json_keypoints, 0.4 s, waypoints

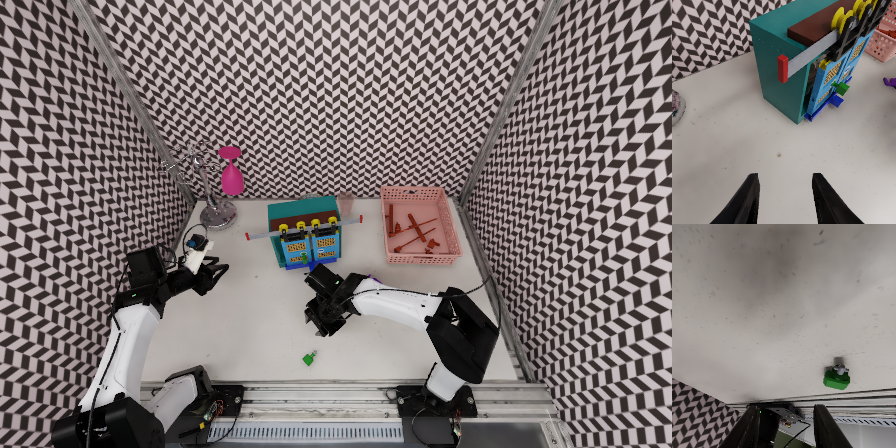R 170 20 80, -7 47 -88, -72 -64 -28, 38. L 295 276 206, 71 -49 -50, -57 -82 0, 36. Camera -119 -55 878, 64 1 -77, 0 -100 -1
{"right": {"points": [178.6, -36.6, 185.5, 191.0, 38.4, 88.1, 149.0, 1.2, 71.6]}, "left": {"points": [209.7, 335.4, 266.5, 278.8, 253.1, 206.3, 310.9, 299.1, 206.3]}}

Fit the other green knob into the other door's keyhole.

{"right": {"points": [168.3, -35.8, 178.7, 159.0, 26.7, 72.6, 118.0, -13.6, 68.2]}, "left": {"points": [209.5, 335.3, 266.3, 278.6, 252.7, 206.2, 311.0, 299.2, 206.3]}}
